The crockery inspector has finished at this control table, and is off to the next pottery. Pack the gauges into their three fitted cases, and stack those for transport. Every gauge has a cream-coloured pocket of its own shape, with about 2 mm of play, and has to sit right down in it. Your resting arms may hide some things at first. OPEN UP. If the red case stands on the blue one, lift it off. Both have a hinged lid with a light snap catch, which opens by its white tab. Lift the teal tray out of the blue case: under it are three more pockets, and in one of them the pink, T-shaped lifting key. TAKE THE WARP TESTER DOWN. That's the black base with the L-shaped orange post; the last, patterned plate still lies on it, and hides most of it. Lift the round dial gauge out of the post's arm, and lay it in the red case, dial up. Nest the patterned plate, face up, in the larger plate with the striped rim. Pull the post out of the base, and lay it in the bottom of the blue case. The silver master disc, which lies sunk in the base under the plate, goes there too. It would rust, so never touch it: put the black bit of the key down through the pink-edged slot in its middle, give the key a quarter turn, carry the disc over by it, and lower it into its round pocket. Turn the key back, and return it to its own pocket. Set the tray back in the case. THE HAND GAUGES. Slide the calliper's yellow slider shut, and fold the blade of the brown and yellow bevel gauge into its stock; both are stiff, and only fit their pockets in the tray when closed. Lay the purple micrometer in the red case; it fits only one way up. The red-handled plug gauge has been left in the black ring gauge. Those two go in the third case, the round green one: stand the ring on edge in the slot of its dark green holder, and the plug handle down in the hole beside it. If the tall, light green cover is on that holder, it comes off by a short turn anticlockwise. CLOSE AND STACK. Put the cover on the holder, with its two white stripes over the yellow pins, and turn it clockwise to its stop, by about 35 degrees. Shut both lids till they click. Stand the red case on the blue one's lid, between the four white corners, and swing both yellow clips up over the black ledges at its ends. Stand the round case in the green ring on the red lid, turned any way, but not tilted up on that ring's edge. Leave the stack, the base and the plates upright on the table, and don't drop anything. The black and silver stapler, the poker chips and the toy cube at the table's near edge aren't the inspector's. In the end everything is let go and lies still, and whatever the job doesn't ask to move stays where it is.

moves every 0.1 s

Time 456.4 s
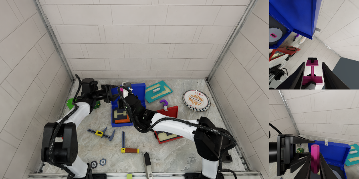C549 R485656379465518592593510534018 L482663388582526551487421560037

L500500499500500500479
L499499500501500500494
L499499500501500500494
L499500500501500500494
L500500500501500500504
L499500500
L500500500
L500499500
R500501499500499500514
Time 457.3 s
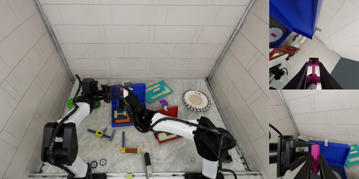C549 R485656379465517592593510534020 L482663388582526551488421560029

R500501499500500500512
R500501499500500500508
L500503498
L499504498
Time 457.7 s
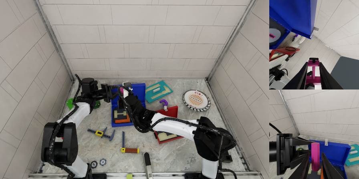C549 R485656379464518592593510534030 L482662388582524551487419558029

L500504497
R504497491 L500504497
R508495484 L500504497
R509492484 L499504498
R511479484502502504500 L500504498
